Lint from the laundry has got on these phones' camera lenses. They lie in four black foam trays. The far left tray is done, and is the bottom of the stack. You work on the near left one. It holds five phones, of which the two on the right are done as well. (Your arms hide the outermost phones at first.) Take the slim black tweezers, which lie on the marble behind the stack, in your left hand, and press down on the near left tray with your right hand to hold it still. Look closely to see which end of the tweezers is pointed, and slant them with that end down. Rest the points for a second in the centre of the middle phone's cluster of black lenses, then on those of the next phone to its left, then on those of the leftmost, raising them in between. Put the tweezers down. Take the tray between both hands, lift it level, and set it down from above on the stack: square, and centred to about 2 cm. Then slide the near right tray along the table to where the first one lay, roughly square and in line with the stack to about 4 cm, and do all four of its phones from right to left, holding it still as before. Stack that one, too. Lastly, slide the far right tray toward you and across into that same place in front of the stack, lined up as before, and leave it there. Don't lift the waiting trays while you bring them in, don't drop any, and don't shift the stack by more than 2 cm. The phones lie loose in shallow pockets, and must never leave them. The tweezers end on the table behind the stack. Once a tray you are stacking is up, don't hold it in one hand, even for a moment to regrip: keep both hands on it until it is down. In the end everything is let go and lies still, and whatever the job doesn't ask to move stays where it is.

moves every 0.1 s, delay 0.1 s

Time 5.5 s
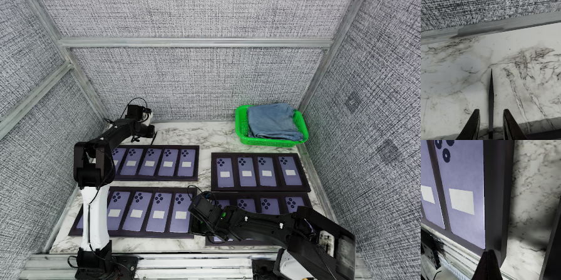C550 R481692296447584508584554497000 L416688418508581558599501485028

L500527503
L500526503
L500521502
L500519501
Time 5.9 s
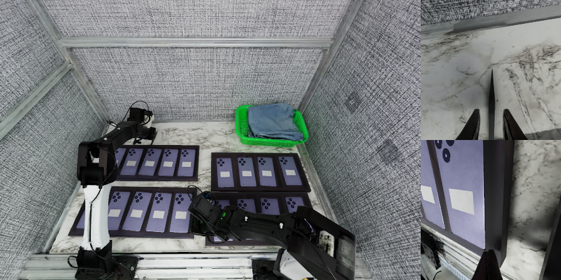C550 R481692296447584508584554497000 L416693419508582557599501485028

L500517500
L500519500
L500520498
L500523497
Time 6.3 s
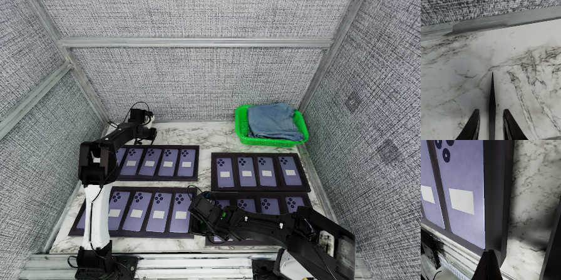C550 R481692296447584508584554497000 L416695420508581558599501485028

L500523496497499500500
L500523495497499500500
L500521494497499500500
L500519494497499500500
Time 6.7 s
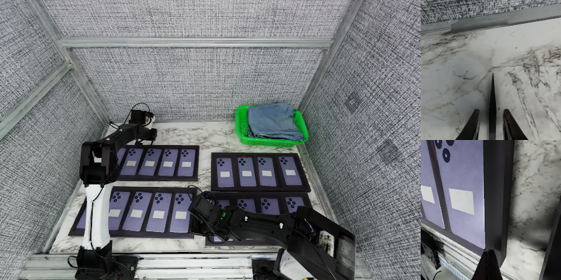C550 R481692296447584508584554497000 L416697421508580559599501485028

L500518493497499500500
L500518493496499500500
L500518493496499500500
L499515494496499500500
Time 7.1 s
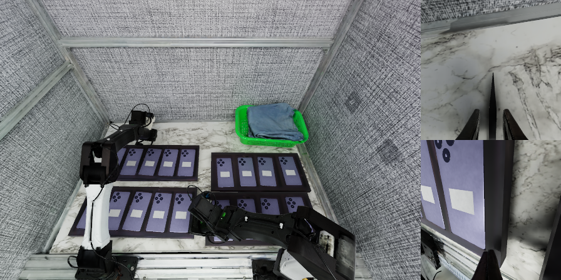C550 R481692296447584508584554497000 L416698421508581559599501485028

L499511495
L499505497
L500503498
L500503498
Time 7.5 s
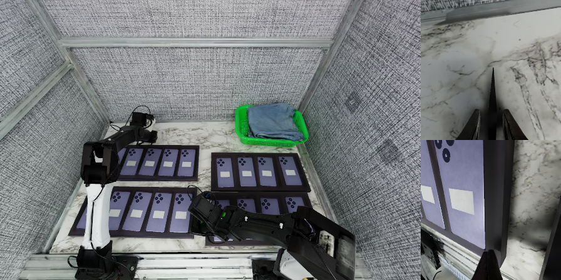C550 R481692296447584508584554497000 L416700420508582557599501485028

L500503498
L500503498
L500503498
L500503498
L500503498
L499502498
L500503498
L500502498
L500502498
L499502498
L499502498
L500502498
L500502498
L500502498
L500502498
R499506499 L500494503502500500472
R498512498499500500500 L501487507504500500472
R498514498 L500488507504500500490
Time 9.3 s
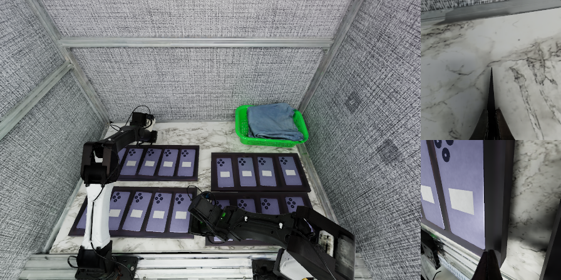C550 R481693296447584508585553497000 L417700420508582557599500485008

R499513500 L499489506504500500494
R497508501 L499490506504500500495
R496506502 L500490505503500500495
R498506501 L500483505503500500495
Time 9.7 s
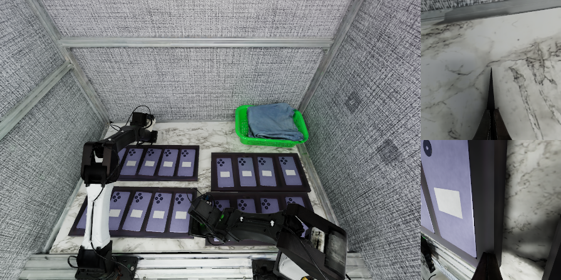C550 R481697296447585508585553497000 L417700420508582557599500485006

R500506500 L499476505
R503507499 L499464504
R505508498498501498500 L499451504503500500495
R506509497498501498500 L499437505508500499495
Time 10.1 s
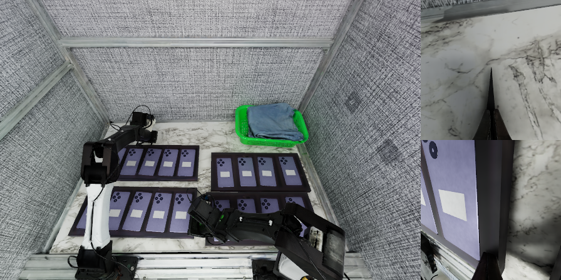C550 R479697296446583508584555498000 L417700419508583555599500485005

R508510497498501497500 L500423508514500498495
R508510497498501497500 L500424510516500498495
R508510497498500496500 L500428512516500499495
R508510497498500496500 L500433515516500499495
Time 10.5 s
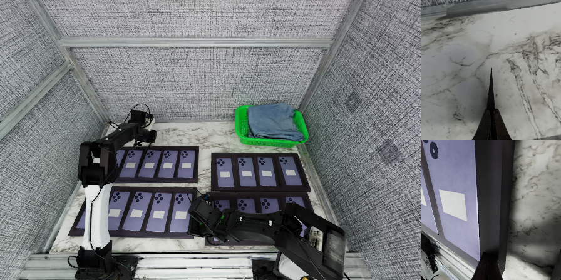C550 R479697296445583508583555498000 L417696417508584554599500485005

R508510497498500496500 L500435503515500499495
R508510497498500496500 L500432491513500499495
R508510497498500496500 L500431493514500499495
R508510497498500496500 L500431492513500499495
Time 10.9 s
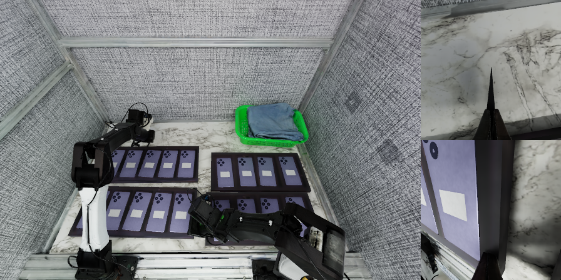C550 R479697296445583508583555498000 L416691412508584553599500485005

R508510497498500496500 L501441485509500500495
R508510497498500496500 L501454473504500500495
R508510497498500496500 L501459481504500500495
R508510497498500496500 L500461479503500500495
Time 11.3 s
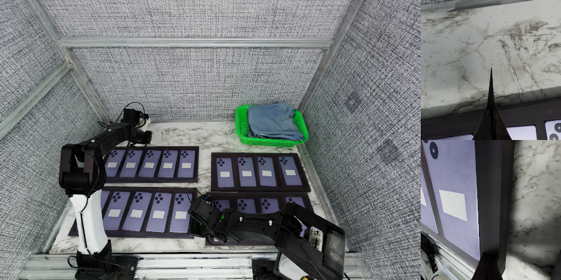C550 R479697296445583508583555498000 L416686402508586551599499485005

R508510497498500496500 L500461477503500501495
R508510497498500496500 L501462468501500501495
R508510497498500496500 L501461479504500501495
R508510497498500496500 L502461479504500501495
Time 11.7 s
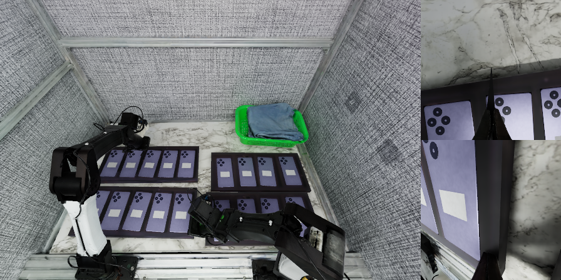C550 R479697296445583508583555498000 L416685391507591542599499486005

R508510497498500496500 L502464476503500502495
R508510497498500496500 L501467467500500502495
R508510497498500496500 L501467478
R508510497498500496500 L501467478502500501495
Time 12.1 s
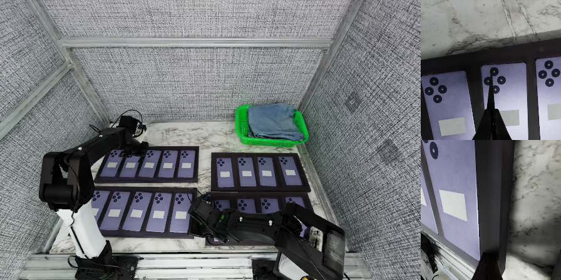C550 R479697296445583508583555498000 L416684379506594534599499485005

R508510497498500496500 L501469475501500501496
R508510497498500496500 L501472466499500502495
R508510497498500496500 L501471476
R508510497498500496500 L501472476502499501495
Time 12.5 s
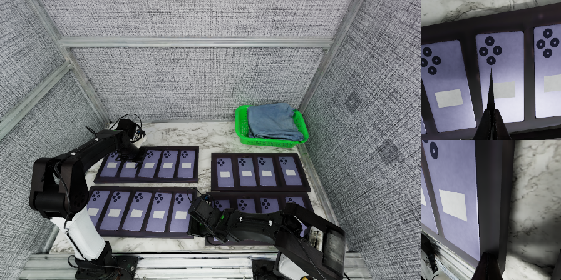C550 R479697296445583508583555498000 L417683368505597526599499484005

R508510497498500496500 L500474474501499501495
R508510497498500496500 L500476465498499501495
R508510497498500496500 L501476476
R508510497498500496500 L501477475501499501495
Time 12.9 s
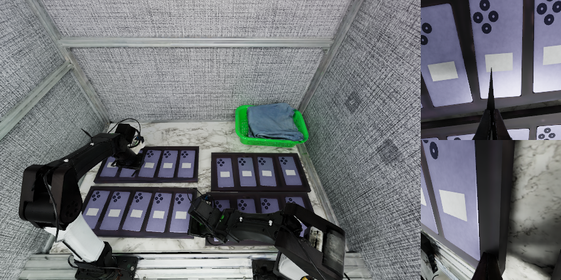C550 R479697296445583508583555498000 L417682357504598518599499484005

R508510497498500496500 L501479471500499502495
R508510497498500496500 L500480464498499502495
R508510497498500496500 L500479475
R508510497498500496500 L499480474500499501496
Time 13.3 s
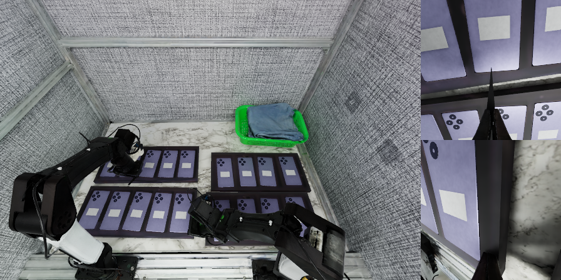C550 R479697296445583508583555498000 L417681346502600509599500484005

R508510497498500496500 L500482470499499501495
R508510497498500496500 L500484461497499502495
R508510497498500496500 L501483474
R508510497498500496500 L500485474501499501495
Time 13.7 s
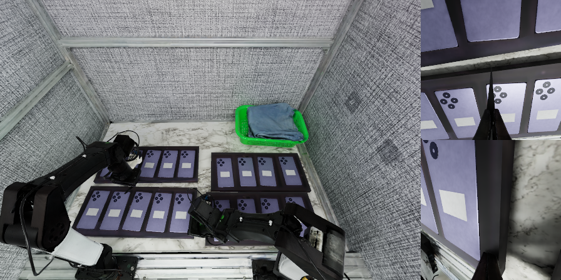C550 R479697296445583508583555498000 L417680334501600501599500484005

R508510497498500496500 L500488475502499501496
R508510497498500496500 L499490472502499501496
R508510497498500496500 L500490476503499500496
R508510497498500496500 L500490483505499500496
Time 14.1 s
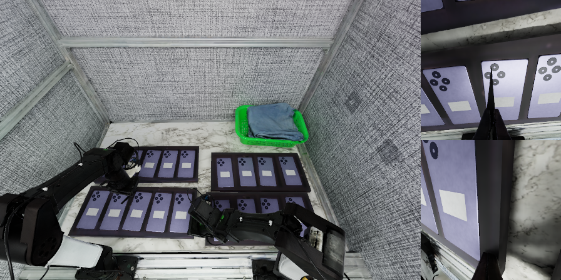C550 R479697296445583508583555498000 L417680324499600495599500484005

R508510497498500496500 L500491487505499500495
R508510497498500496500 L501491491506499500496
R508510497498500496500 L501491494506499500496
R508510497498500496500 L501490498506499500496
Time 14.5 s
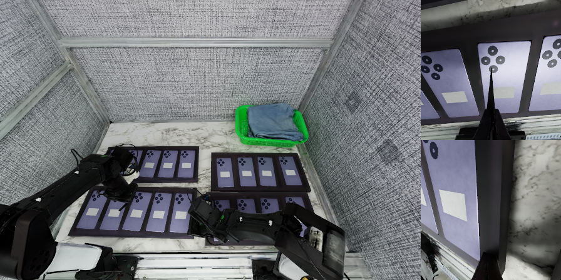C550 R479697296445583508583555498000 L417681318499600493599500484005

R508510497498500496500 L500492501507499500496
R508510497498500496500 L500495503507499500496
R508510497498500496500 L500497503507500500496
R508510497498500496500 L501498507508500499496
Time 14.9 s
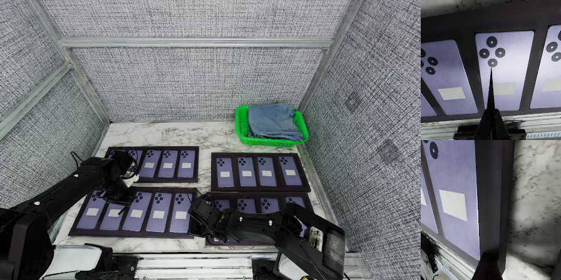C550 R479697296445583508583555498000 L417682315499600491599500484005

R508510497498500496500 L501496509509500499496
R508510497498500496500 L502493511509500499496
R508510497498500496500 L502490512510500499496
R508510497498500496500 L502489512510500499496
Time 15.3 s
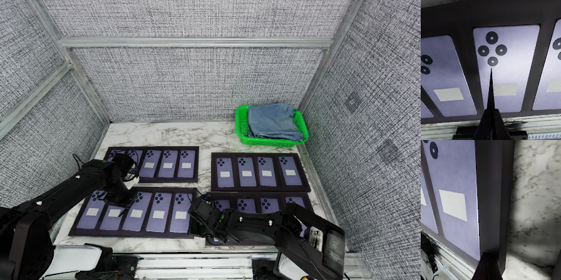C550 R479697296445583508583555498000 L417684314498600491599500484005

R508510497498500496500 L502489512509500499496
R508510497498500496500 L501490511509500499496
R508510497498500496500 L501491509507499499496
R508510497498500496500 L501494507505499500496
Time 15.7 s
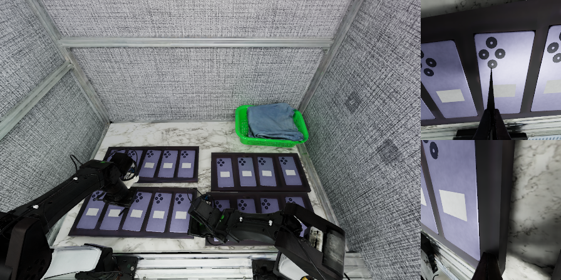C550 R479697296445583508583555498000 L417683315499600496599500484005

R508510497498500496500 L500497505
R508510497498500496500 L500498504
R508510497498500496500 L500498503
R508510497498500496500 L500498502
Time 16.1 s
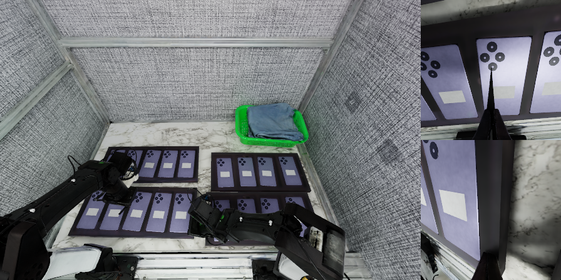C550 R479697296445583508583555498000 L417682316499600498599501485005

R508510497498500496500 L500498502
R508510497498500496500 L500499502
R508510497498500496500
R508510497498500496500
R508510497498500496500
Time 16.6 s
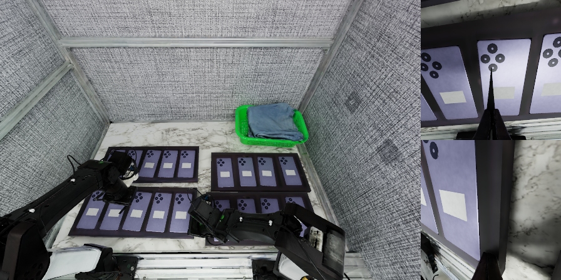C550 R479697296445583508583555498000 L417682317499600499599501485005

R508510497498500496500 L501505500
R508510497498500496500 L502510500500501500496
R508510497498500496500 L501510500
R508510497498501496500 L501514497
R508510497498500496500 L500517494497501500496
R508510497497500496500 L499516493496501500496
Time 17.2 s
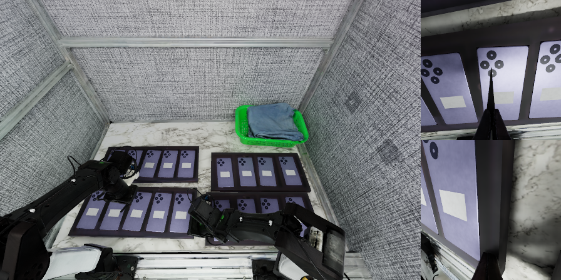C550 R479697296445583508583555498000 L418682319499600502599501485005

R508510497497500496500 L499516493496501500496
R508510497498500496500 L500515494497501500496
R508510497498500496500 L500516493497501500496
R508510497498500496500 L500515493496501500496
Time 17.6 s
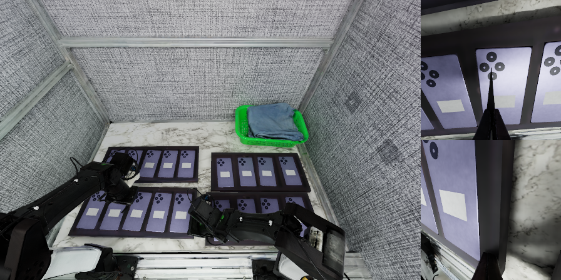C550 R479697296445583508583555497000 L418685319499600502599501485005

R508510497498500496500 L499514493496501500496
R508510497498500496500 L500514493497501500496
R508510497498500496500 L500512492497501500496
R508510497498500496500 L500511492496501500496
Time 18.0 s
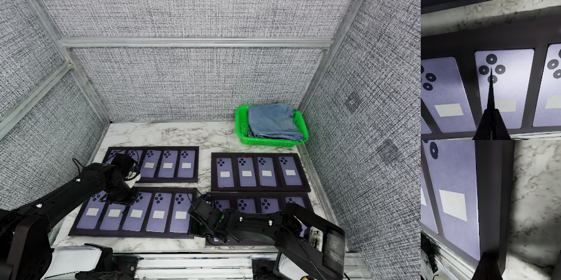C550 R479697296445583508583555497000 L418687319499600502599501485005

R508510497498500496500 L499509493497501500496
R508510497498500496500 L499508492496501500496
R508510497498500496500 L499508492496501500496
R508510497498500496500 L500508492496501500496
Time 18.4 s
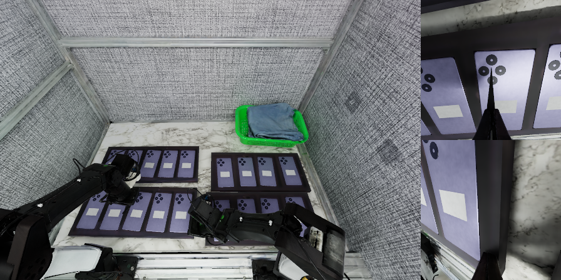C550 R479697296445583508583555497000 L418687319499600502599501485005

R508510497498500496500 L500507492497501500496
R508510497498500496500 L500505495
R508510497498500496500 L500504495
R508510497498500496500 L500503496
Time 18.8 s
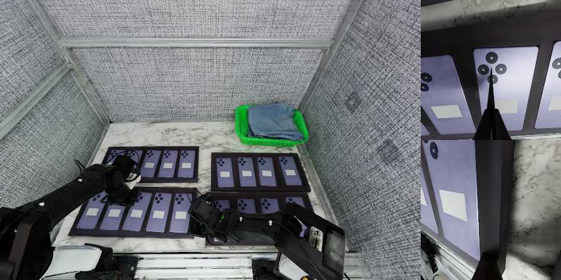C550 R479697296445583508583555497000 L418688318499600500599501485005

R508510497498500496500 L500501498
R508510497498500496500 L500499501500500500496
R508510497498500496500
R508510497498500496500
R508510497498500496500
R508510497498500496500
R508510497498500496500
R508510497498500496500
R508510497498500496500 L500487501
R508510497498500496500 L500474501501500499496
R508510497498500496500 L485473501
R508510497498500496500 L471476500
R508510497498500496500 L463484495500501500496
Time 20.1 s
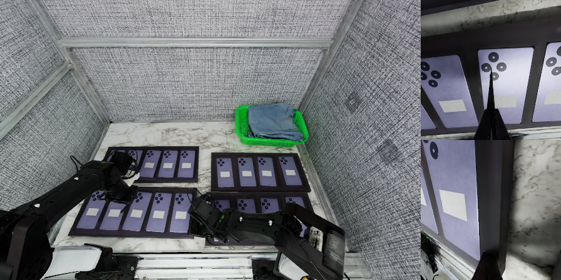C550 R479697296445583508583555497000 L415684319499600501599501486005

R508510497498500496500 L462488494499503500496
R508510497498500496500 L462490497500505500496
R508510497498500496500 L463491499501505500496
R508510497498500496500 L472492500501506500496
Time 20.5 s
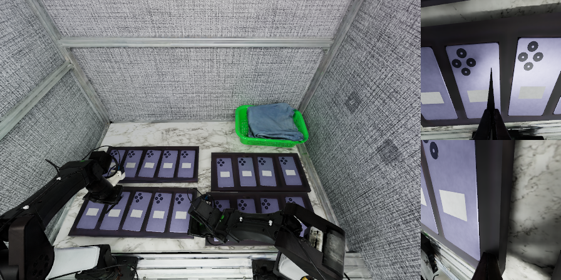C550 R479697296445583508583555497000 L402682317499600499599500489005

R508510497498500496500 L479499500500506500496
R508510497498500496500 L484505501500505500496
R508510497498500496500 L485508501500504500496
R508510497498500496500 L490505503501503501496
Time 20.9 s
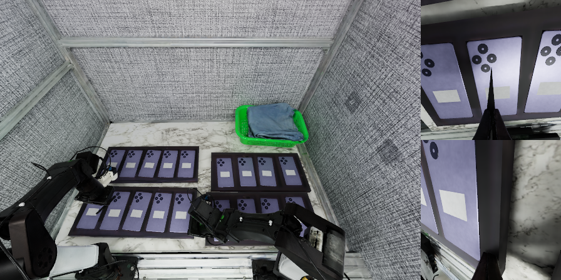C550 R479697296445583508583555497000 L395682317500600498599500486005

R508510497498500496500 L495503502
R508510497498500496500 L498501500
R508510497498500496500
R508510497498500496500
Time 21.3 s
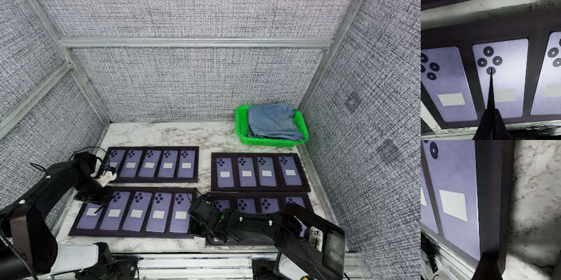C550 R479697296445583508583555497000 L393683318500600498599500484005

R508510497498500496500
R508510497498500496500
R508510497498500496500
R508510497498500496500 L499504500
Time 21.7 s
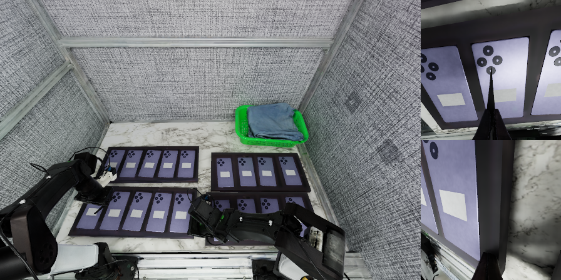C550 R479697296445583508583555498000 L393684317499600498599500483005

R508510497498500496500 L499507500
R508510497498500496500 L500507500
R508510497498500496500 L500506501
R508510497498500496500 L499506502
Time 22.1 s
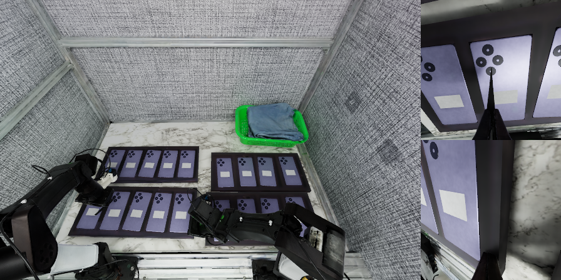C550 R479697296445583508583555498000 L393686317499600498599500484005

R508510497498500496500 L499507502
R508510497498500496500 L500508501
R508510497498500496500 L500507501
R508510497498500496500 L500507501
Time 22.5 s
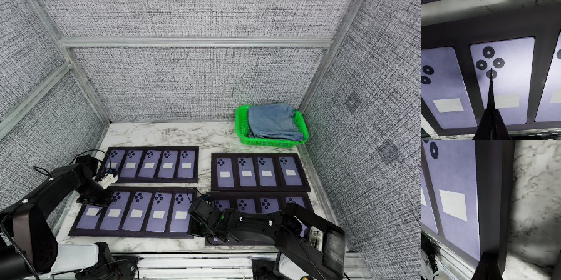C550 R479697296445583508583555498000 L393687317499600499599501484005

R508510497498500496500 L500505501
R508510497498500496500 L500503501
R508510497498500496500 L500502501
R508510497498500496500 L500502501
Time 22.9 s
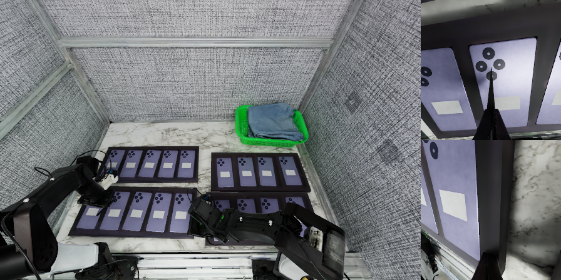C550 R479697296445583508583555498000 L393688317499600499599501484005

R508510497498500496500 L500502501
R508510497498500496500 L500502501
R508510497498500496500 L500502501
R508510497498500496500 L500502501
R508510497498500496500 L500500501
R508510497498500496500 L499498501
R508510497498500496500 L499498501
R508510497498500496500
R508510497498500496500
R508510497498500496500
R508510497498500496500
R508510497498500496500
R508510497498500496500 L499487501501500501496
R508510497498500496500 L498475502
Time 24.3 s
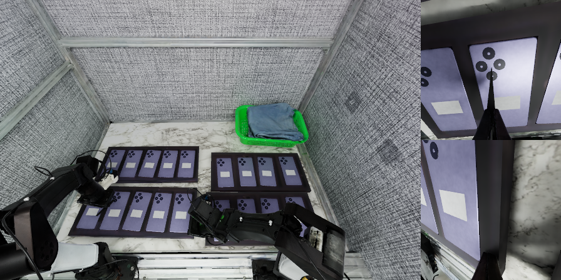C550 R479697296445583508583555498000 L393688317499600498599500484005

R508510497498500496500 L484473503
R508510497498500496500 L470476501
R508510497498500496500 L468484497
R508510497498500496500 L467492495497502499496
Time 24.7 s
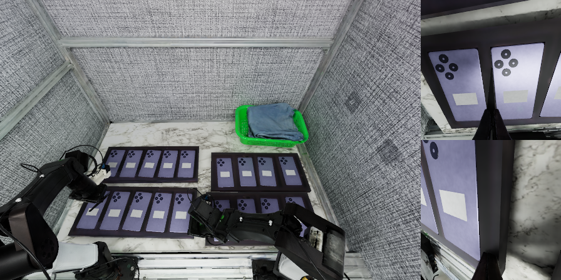C550 R479697296445583508583555498000 L386681319498600501599502487005

R508510497498500496500 L468497497497504499496
R508510497498500496500 L467497499498504499496
R508510497498500496500 L476497500499504500496
R508510497498500496500 L483501501500505500496
